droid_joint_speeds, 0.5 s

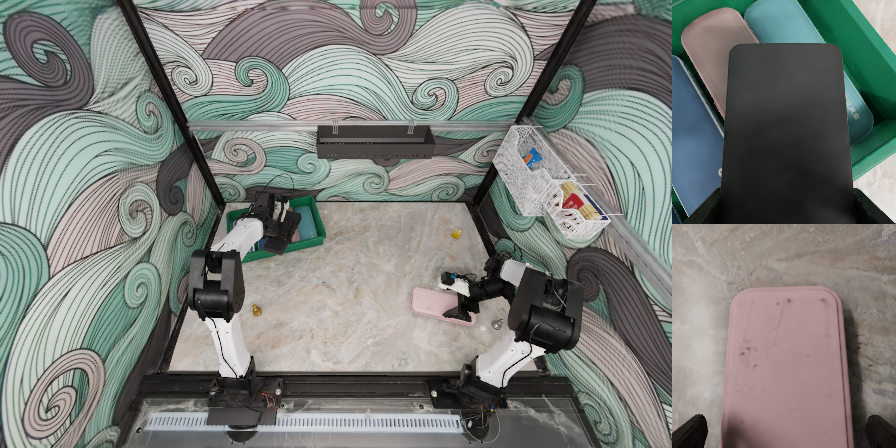R joints -24 100 54 -55 -36 -102, 258 -307 50, 9 61 -79, 97 -24 -7, 94. L joints -4 112 86 -30 7 9, 496 251 121, 55 -16 -82, -27 -96 1, 69. Camera -128 50 895, 65 1 -76, 1 -100 -1

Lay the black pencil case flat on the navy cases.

[0.00, 0.00, -0.01, 0.00, 0.01, 0.00, 0.00, 0.10, 0.22, 0.33, -0.11, -0.27, -0.34, 0.69]
